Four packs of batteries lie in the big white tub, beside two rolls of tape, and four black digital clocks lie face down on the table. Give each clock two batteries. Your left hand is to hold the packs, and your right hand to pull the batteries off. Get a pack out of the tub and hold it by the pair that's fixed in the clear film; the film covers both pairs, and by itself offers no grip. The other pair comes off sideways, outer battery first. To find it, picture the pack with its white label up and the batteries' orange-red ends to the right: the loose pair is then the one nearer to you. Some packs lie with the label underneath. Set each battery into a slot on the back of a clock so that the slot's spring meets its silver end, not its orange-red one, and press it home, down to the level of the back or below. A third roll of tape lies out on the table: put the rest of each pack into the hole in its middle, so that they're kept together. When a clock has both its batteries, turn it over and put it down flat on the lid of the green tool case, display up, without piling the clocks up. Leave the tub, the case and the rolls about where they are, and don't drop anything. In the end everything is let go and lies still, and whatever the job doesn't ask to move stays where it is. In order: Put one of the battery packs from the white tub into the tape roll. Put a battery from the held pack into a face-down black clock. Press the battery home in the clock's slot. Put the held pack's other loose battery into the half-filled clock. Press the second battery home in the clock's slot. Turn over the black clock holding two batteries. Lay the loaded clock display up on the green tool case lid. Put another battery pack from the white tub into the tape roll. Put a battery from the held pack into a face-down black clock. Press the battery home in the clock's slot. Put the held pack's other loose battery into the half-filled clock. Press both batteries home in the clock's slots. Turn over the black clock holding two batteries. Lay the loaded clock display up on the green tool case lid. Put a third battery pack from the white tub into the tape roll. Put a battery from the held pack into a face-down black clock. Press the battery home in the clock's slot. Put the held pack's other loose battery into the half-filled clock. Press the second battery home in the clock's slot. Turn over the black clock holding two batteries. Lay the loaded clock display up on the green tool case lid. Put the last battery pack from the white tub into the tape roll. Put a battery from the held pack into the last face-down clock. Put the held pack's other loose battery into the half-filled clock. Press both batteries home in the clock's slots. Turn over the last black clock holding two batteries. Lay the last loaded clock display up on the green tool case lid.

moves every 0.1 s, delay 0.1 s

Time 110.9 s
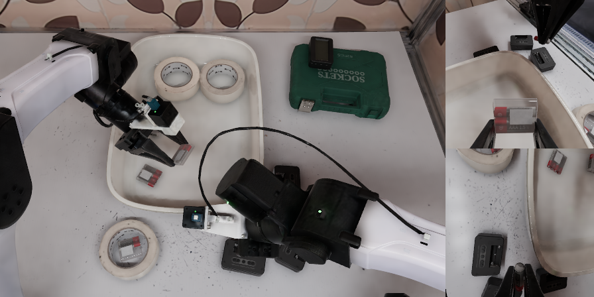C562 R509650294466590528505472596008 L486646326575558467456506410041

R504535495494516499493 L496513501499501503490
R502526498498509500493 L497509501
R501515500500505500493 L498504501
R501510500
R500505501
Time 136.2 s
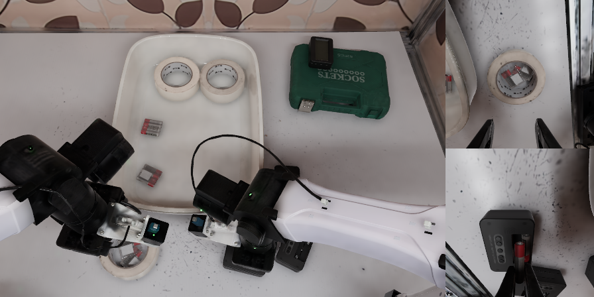C562 R519670287504600501522498598008 L459653292508600502476504403046

R502510498
R499508498499500501493
R497508498499501502493
R496507498499501503493
R497507498499501503493
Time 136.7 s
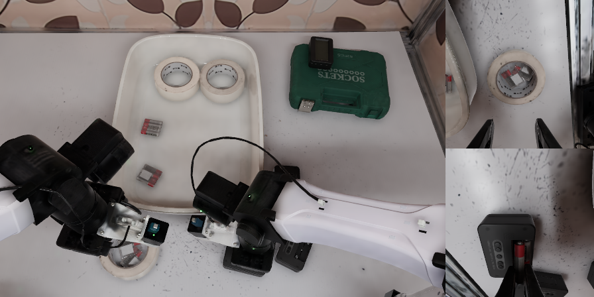C562 R518671287503600502522498598008 L459653292508600502476504403046

R498507498
R500506497
R501506497
R502506497
R502506497
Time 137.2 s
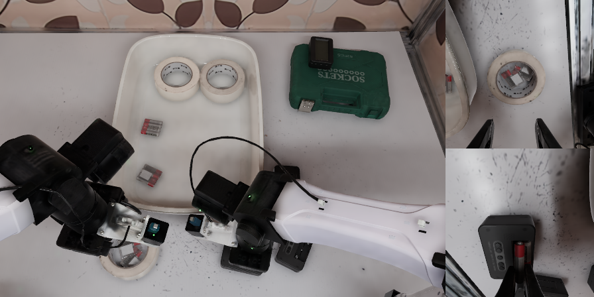C562 R517671287500600502522498598008 L459653292508600502476504403046

R502505498
R501503499
R501502499
hold
hold
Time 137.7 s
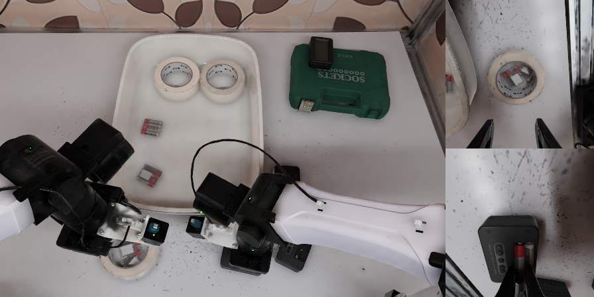C562 R517673287500600501522499598008 L459653292508600502476504403046

hold
hold
R500500500500500500514
R500500500500500500507
R500500500500500500505
hold
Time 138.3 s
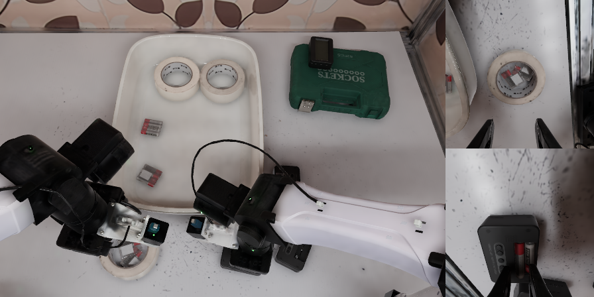C562 R517673287500600501522499597018 L459653292508600502476504403046

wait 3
R502496499499500499500
R504493498
R504490501
R503488504500501501500
R500488505
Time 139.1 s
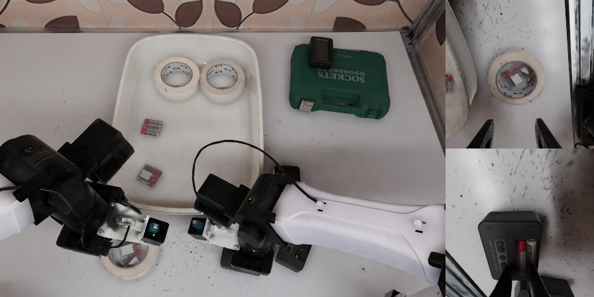C562 R518673286502600499523500597015 L459653292508600502476504403046

R498488505
R497488505
R496488505502500503500
R496488505502500503500
R496488505502500503500
R497490505502500502500
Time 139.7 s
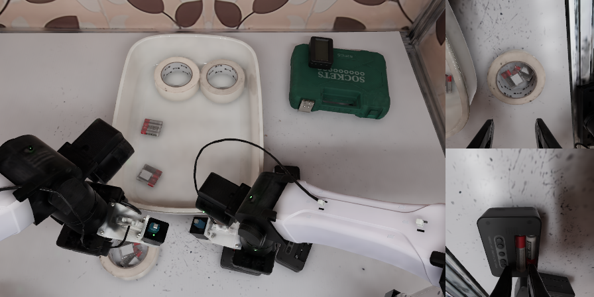C562 R519672286503600499523501597015 L459653292508600502476504403046

R498494503
R500498501
hold
hold
hold
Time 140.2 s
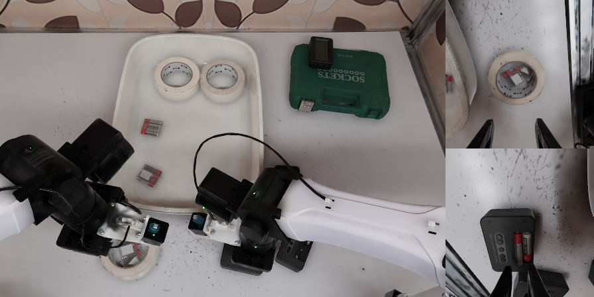C562 R518670287501600500524500597015 L459653292508600502476504403046

hold
R500500501500499500491
R500500501500499500491
hold
hold
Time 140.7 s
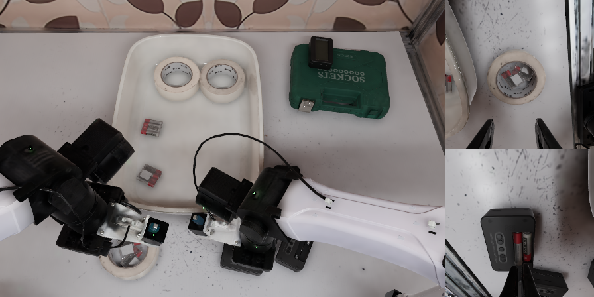C562 R518670287500600500523500597003 L459653292508600502476504403046

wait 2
R500505500
R501509500
R501511500
R502514499
R501516498
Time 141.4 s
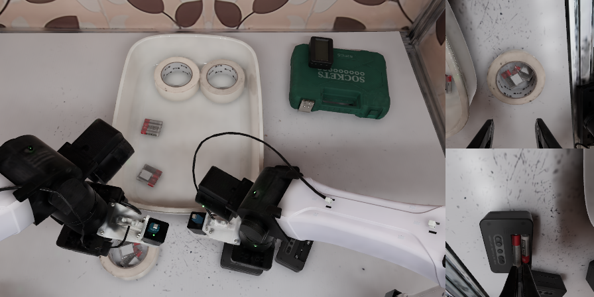C562 R517670288499600501522500597003 L459653292508600502476504403046

R500518498499500500500
R499522498
R500526497
R507532492495500495500
R515541487493500491500
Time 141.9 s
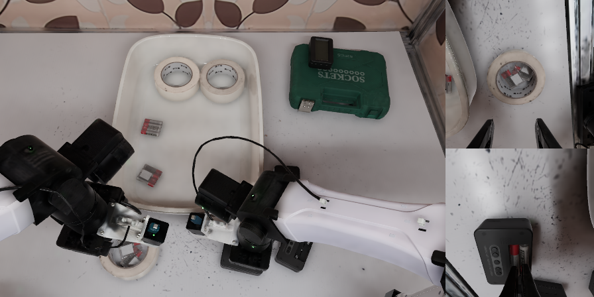C562 R516672288498600502523499597003 L459653292508600502476504403046

R515539487493500491500
R515534487493500492500
R515534487493500492500
R515534487493500492500
R515534487494500492500
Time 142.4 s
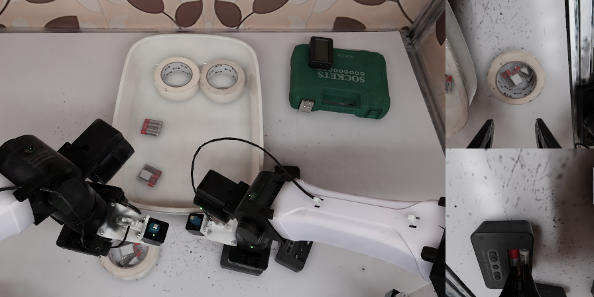C562 R516674288499600501522499597003 L459653292508600502476504403046

R515534487494500493500
R515534487494500493500
R515534487494500493500
R512513491496500495500
R508492495499500498500
R510491494499500497500
R511489493498500497500
R509481494499504498506
R507473496499507499506
R508459503503522507516
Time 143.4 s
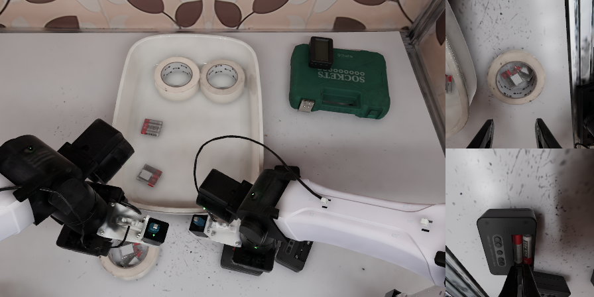C562 R518670287501600499523500597005 L459653291508600502476504403046

R511449509506537513514
R517443514508553523524 L506498500500501500500
R519441516508563529517 L511496499501503500500
R522446517505567535523 L528496498501505501509
R523453516502568538514 L544496498501506501509
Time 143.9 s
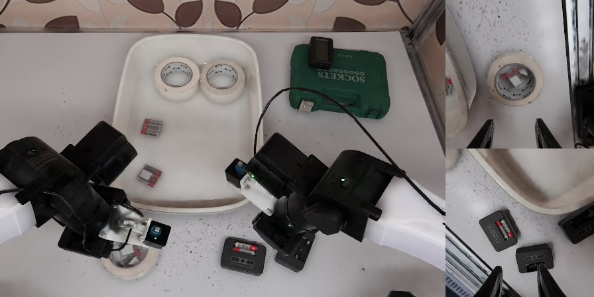C562 R523649294481597515562500578036 L460653291508600502475504403046

R521458517499566542520 L560497499500503503515
R517457520500564546513 L567498499501500504510
R515454524501560552521 L571498499502494505514
R515450526502558556514 L571499498503490506509
R517444529503553561509 L570500497504487506505
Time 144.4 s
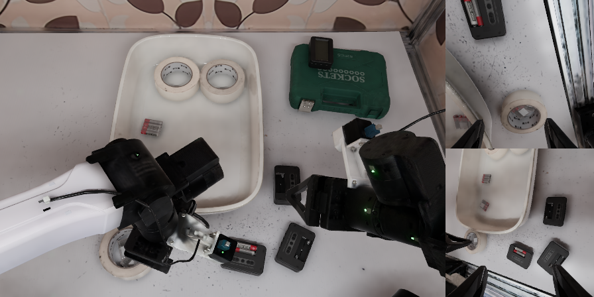C562 R538627301458575550588547503072 L487652288505600499464501407069

R518438530505550565500 L568503497504486507500
R522432531509544567500 L565511498504487504500
R524428531512539567500 L564518500505488502500
R526433530513531556500 L546529502504491502500
R526438527513525546500 L533536503504493501500
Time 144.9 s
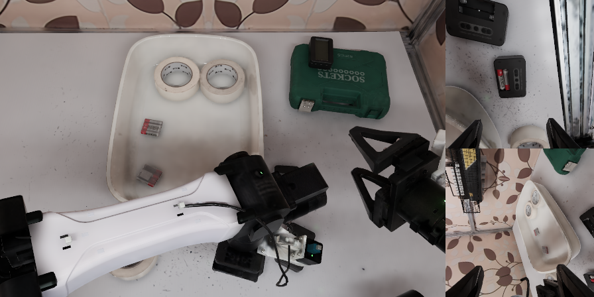C562 R551606309459537584521593470077 L516656286502600503474503404072

R519453521511516530500 L514535504503495502500
R512464515510509519500 L506530504503497501500
R504474509508504511500 L501523503502498502500
R500478507507501507500 L500518502502499503500
R498481505507500505500 L502512503502499502500
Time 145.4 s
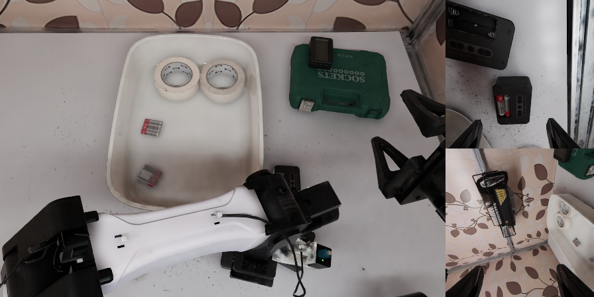C562 R559596315470522593487596473077 L520666286500600503477503403072

R498482505507500503500 L501510503
R498483504507499503500 L500509502
R498484504507499503500 L500510502
R498486504506499502500 L500509502502499502500
R498489503505500501500 L500508502
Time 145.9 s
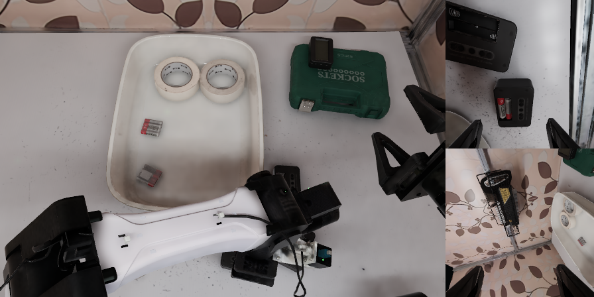C562 R559594315469519593485596475077 L521666287500600504478504403072

R499493502 L499505501
R500496501 L500502501
hold
hold
hold
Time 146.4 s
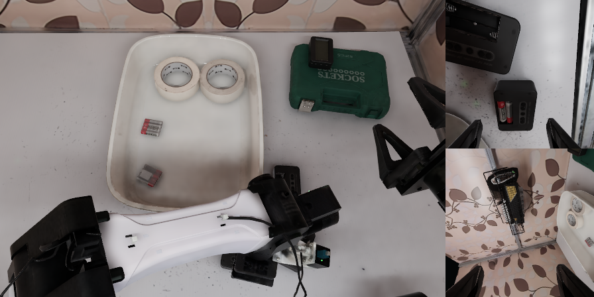C562 R558591316468514594484597480077 L521669287498600505478505402072

R501502500
R501502500
R501502500
hold
hold
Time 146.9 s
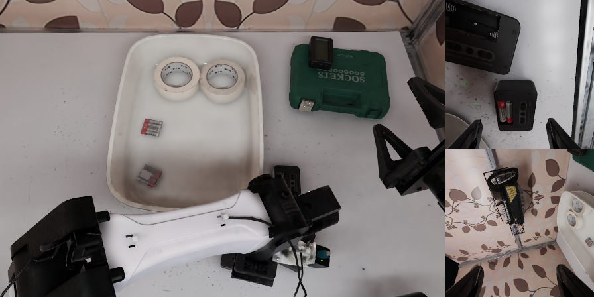C562 R558591316469514594484597480077 L521669287498600505478505402072

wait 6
L502501500
L503503500
L505507500500500499500
L508510501500499498500
L507513501
L505514501
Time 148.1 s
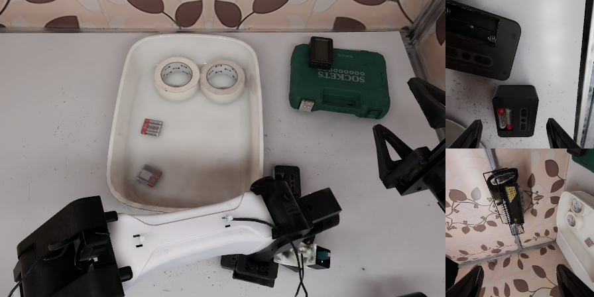C562 R558591316469514594484597480077 L521671287498600505478504402072

L502514500
L500513499
L499512499
L498512499
L498510499
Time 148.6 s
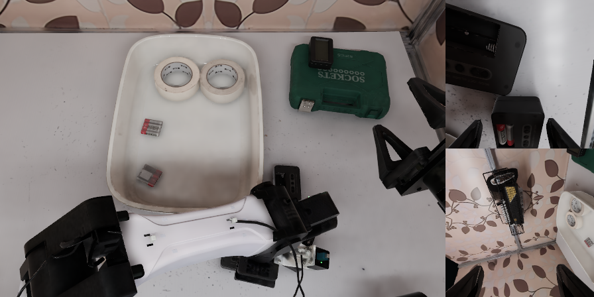C562 R558591316469515594484597480077 L522675287499600505479505402072

L497509498
L497508498499500501500
L497506498
L498504499
L498502499
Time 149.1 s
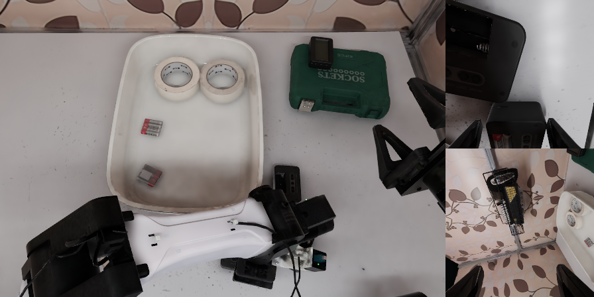C562 R558591316469515594484597480077 L522678287499600505479505402072

L498502499
L498501499
L498502499
L498502499
L499501499
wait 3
L500500500500500500460
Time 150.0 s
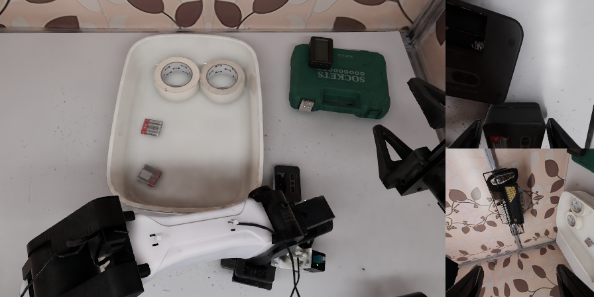C562 R558591316469515594484597480077 L521678287498600505479504402072

L500500500500500500460
L500500500500500500476
L500500500500500500476
L500500500500500500476
L498498500
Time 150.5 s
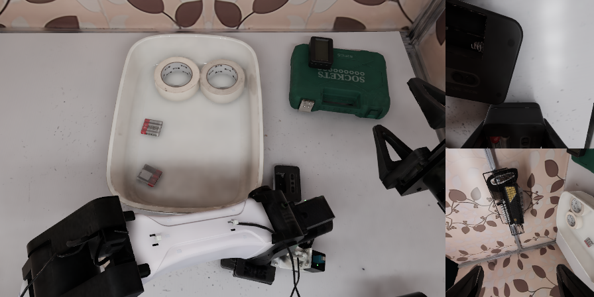C562 R558591316469515594484597480077 L521678287498600505479504402054

L496495499500500502490
L496486498500499502490
L495477498499498502490
L503461503500483492490
L514445509501469481490
L513431512499452468490
L508424516497441460490
